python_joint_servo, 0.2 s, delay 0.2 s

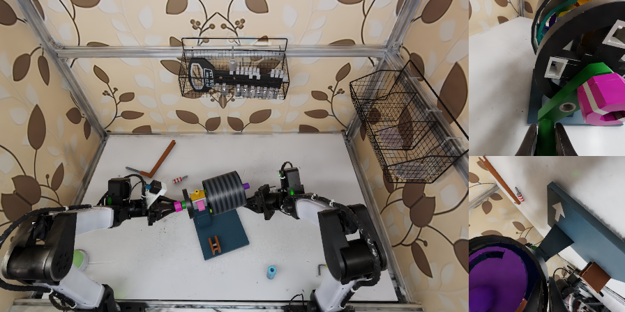R joints 12 98 47 1 -56 81, 323 -91 106, 17 88 -43, -65 -23 -73, 6. L joints -1 94 36 8 63 40, 312 145 105, 27 -90 -34, -94 -32 12, 16. Camera -112 -78 901, 63 3 -78, 2 -100 -2
right.servo_j([0.211, 1.706, 0.814, 0.010, -0.972, 1.416])
right.gripper.move(0.006)
left.servo_j([-0.023, 1.641, 0.632, 0.137, 1.104, 0.693])
left.gripper.move(0.016)

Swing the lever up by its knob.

right.servo_j([0.214, 1.704, 0.807, 0.038, -0.963, 1.428])
right.gripper.move(0.000)
left.servo_j([-0.008, 1.594, 0.675, 0.152, 1.105, 0.702])
left.gripper.move(0.000)
